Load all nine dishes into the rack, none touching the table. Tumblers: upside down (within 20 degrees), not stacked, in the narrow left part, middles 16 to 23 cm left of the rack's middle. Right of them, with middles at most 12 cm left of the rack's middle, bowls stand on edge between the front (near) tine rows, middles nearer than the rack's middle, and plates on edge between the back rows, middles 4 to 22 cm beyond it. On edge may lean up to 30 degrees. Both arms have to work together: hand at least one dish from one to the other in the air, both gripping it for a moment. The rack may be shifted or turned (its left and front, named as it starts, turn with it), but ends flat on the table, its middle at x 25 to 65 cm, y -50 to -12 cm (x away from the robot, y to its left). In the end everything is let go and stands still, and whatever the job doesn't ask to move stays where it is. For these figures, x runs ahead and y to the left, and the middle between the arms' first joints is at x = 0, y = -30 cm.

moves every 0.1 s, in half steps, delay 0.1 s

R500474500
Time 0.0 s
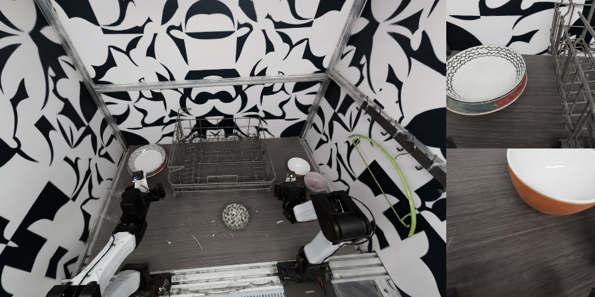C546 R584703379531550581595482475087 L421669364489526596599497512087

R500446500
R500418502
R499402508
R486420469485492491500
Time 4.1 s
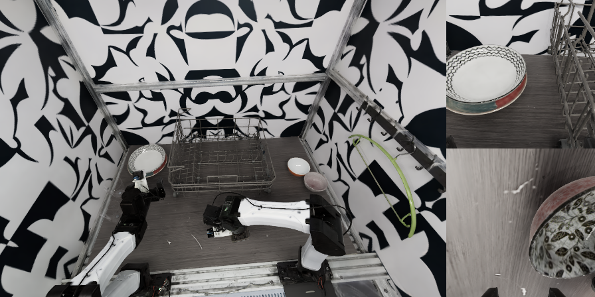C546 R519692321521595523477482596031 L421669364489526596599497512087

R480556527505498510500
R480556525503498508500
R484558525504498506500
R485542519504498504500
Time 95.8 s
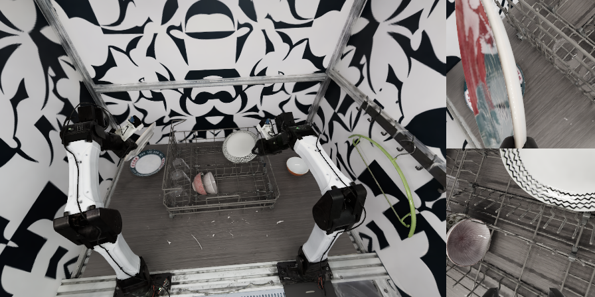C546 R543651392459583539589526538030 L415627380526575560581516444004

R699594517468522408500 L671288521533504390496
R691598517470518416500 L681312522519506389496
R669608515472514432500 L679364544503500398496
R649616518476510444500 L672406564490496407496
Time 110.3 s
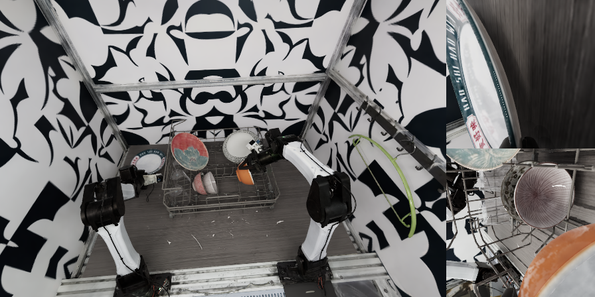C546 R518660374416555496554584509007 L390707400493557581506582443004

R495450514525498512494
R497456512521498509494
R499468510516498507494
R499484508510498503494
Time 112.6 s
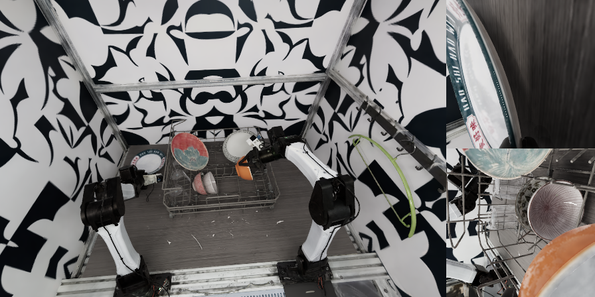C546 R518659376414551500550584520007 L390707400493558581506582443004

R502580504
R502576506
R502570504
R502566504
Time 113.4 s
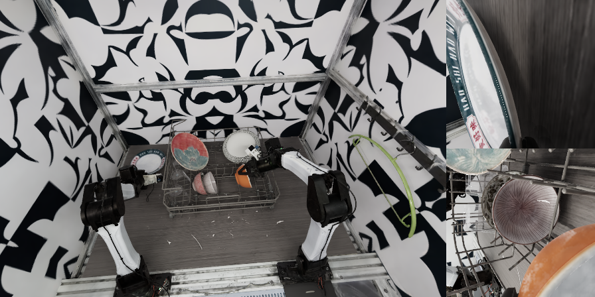C546 R518674377414551500549584522007 L390707400493558581506582443004

R502556498494500500494
R502556496494500500494
R502548496494500500494
R502538496494500500494
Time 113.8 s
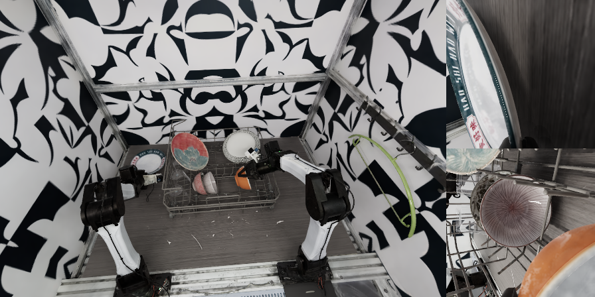C546 R518678377414551500549584522007 L390707400493558581506582443004

R502530496494500500494
R502528494492500499494
R503528492492500499494
R503524492492500499494
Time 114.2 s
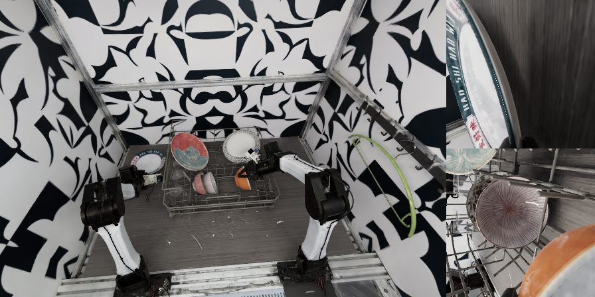C546 R518681377414551500550584521007 L390707400493558581506582443004

R502516494
R500504498
hold
hold
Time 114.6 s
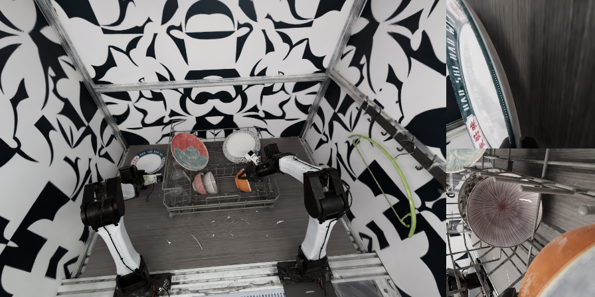C546 R518682377414551500550584520007 L390707400493558581506582443004

hold
R500502496
R500502496
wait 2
R500502496
hold
R500502496498500500533
R500502496498500500533
R500500498498500500523
R500496504
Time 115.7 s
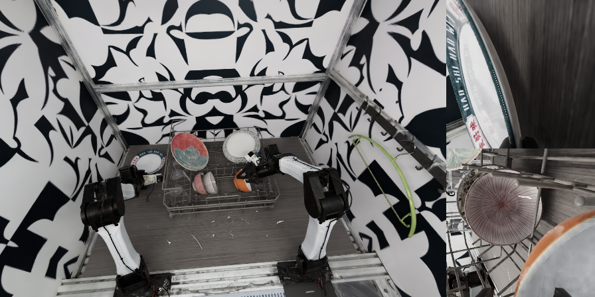C546 R518682375414551498549585519039 L390707400493558581506582443004

R500496506
R500494506
R500494506
R500494506
R504486506505504486500
R510480507506506472500
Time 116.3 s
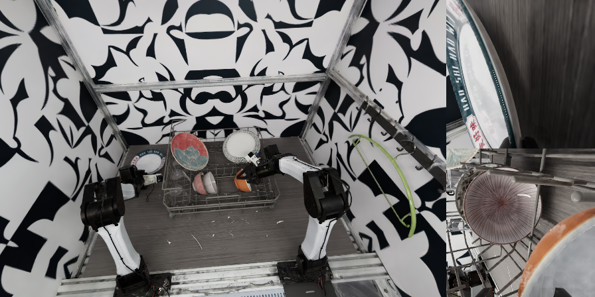C546 R518682375414551498550585518039 L390707400493558581506582443004

R522466505507508460500
R532456502507508452500
R546440495507506462500
R559432490506504474500
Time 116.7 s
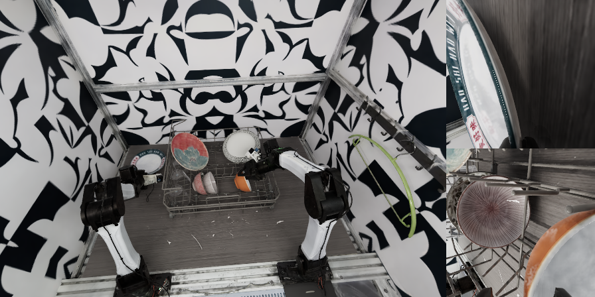C546 R521677378423564502564575518039 L390707400493558581506582443004

R557414484505502484500
R551396481503500488500
R493396491521486481500
R440406500536472472500
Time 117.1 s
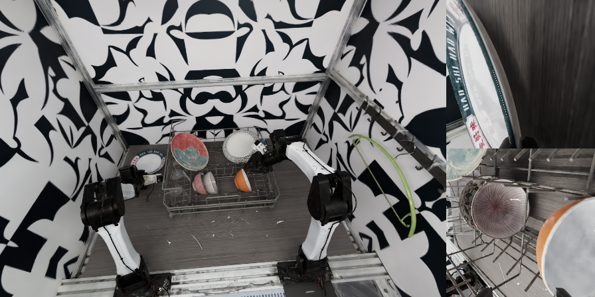C546 R527663380426568505567571520039 L390707400493558581506582443004

R391448507555464460495
R369488517563464452495
R366512529574476449494
R367504547587486452500
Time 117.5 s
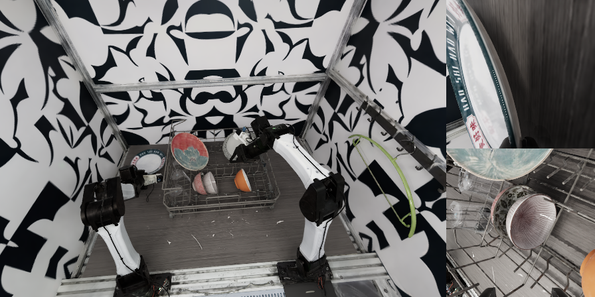C546 R502656378439578511568545558032 L390707400493558581506582443004

R362476551599494462500
R354448550606500473500
R351434542609506483500
R350428532611510491500
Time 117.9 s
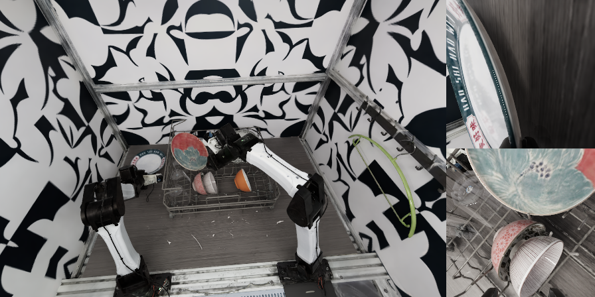C546 R479655377447577536565509576031 L390707400493558581506582443004

R369456533596514496500
R389486537582516499500
R422516551556518502500
R444528556538520503500
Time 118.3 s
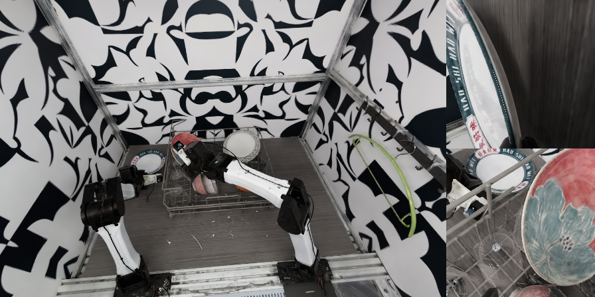C546 R457655375447560560561478576031 L390707400493558581506582443004

R471506548526518506500
R488480533519514509500
R494456524517510511500
R497450518515510513500
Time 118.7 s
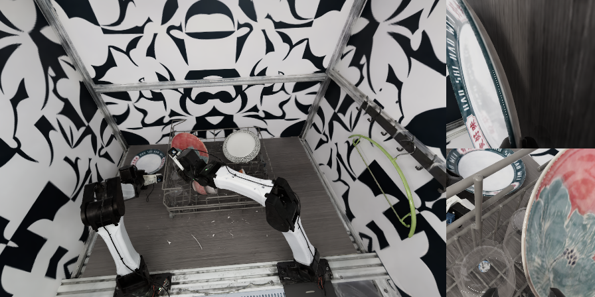C546 R455662380450558565563473573031 L390707400493558581506582443004

R499456516513508511500
R499456514513508511500
R499460512511508509500
R499468508508506507500
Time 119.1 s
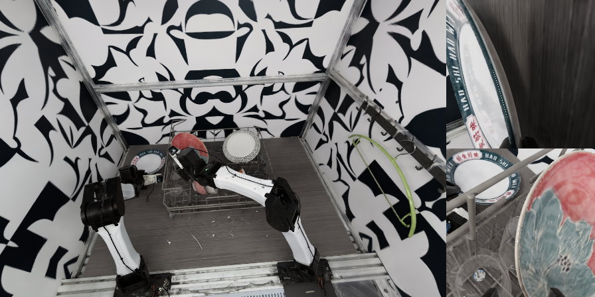C546 R454659382451554568566472570031 L390707400493558581506582443004

R500476502504502504500
R498486498
R500496494
R500498494
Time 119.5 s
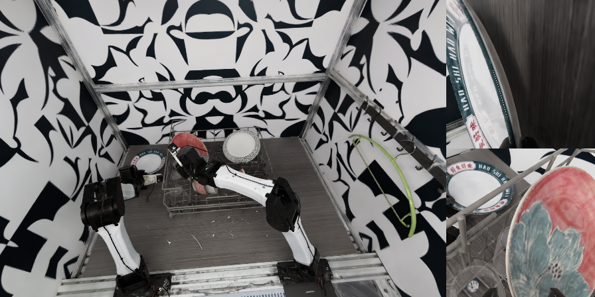C546 R454657383451552570567472568031 L390707400493558581506582443004

R500498494
R500498494
R500498496
R502498496
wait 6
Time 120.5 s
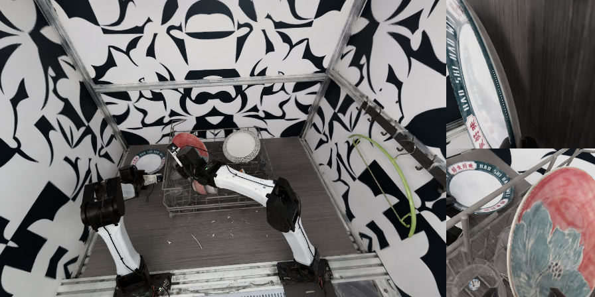C546 R454656382451552570567472568031 L390707400493558581506582443004

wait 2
R491518507502502502500
R481534515504504504500
R474546522504504504500
R468564528
R468578534
